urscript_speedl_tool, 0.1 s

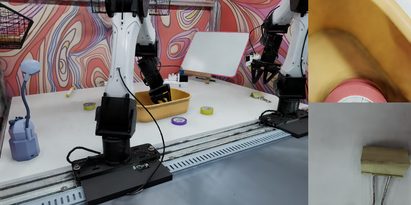R 463 237 985, -15 99 6, 94 12 33, 57. L 52 292 816, 45 89 -4, -9 0 -100, 61. Camera 320, 0 32 95, 100 0 0

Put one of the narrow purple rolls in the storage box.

speedl(in_tool([0.000, 0.000, 0.000, 0.00, 0.00, 0.00]), a=5) # right
rq_move(99) # right
speedl(in_tool([0.079, -0.010, -0.155, 0.08, -0.01, -0.13]), a=5) # left
rq_move(88) # left
